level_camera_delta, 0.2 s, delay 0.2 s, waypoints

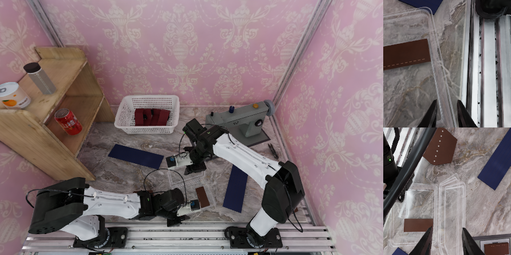R -25 685 347, -45 89 -6, -32 -10 94, 39. L -23 827 208, 59 80 6, 10 0 -100, 27. Camera 867, 0 77 63, 100 0 0

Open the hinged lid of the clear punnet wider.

R504498495501502500499 L501500498500500500499
